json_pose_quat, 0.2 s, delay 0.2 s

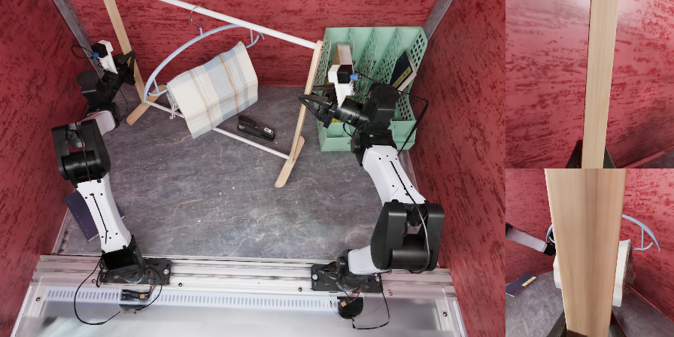R 389 -156 363, 45 90 2, 89 -44 -6, 27. L 626 380 270, 91 -38 19, -39 -92 6, 14. Camera -146 -41 941, 48 2 -88, 4 -100 0
{"right": {"position": [0.389, -0.156, 0.363], "rotation": [0.393, -0.607, -0.352, -0.594], "gripper": 0.027}, "left": {"position": [0.626, 0.380, 0.270], "rotation": [0.174, 0.629, -0.105, 0.750], "gripper": 0.014}}

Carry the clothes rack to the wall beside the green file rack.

{"right": {"position": [0.388, -0.153, 0.331], "rotation": [0.402, -0.598, -0.382, -0.579], "gripper": 0.022}, "left": {"position": [0.621, 0.380, 0.241], "rotation": [0.159, 0.622, -0.121, 0.757], "gripper": 0.006}}
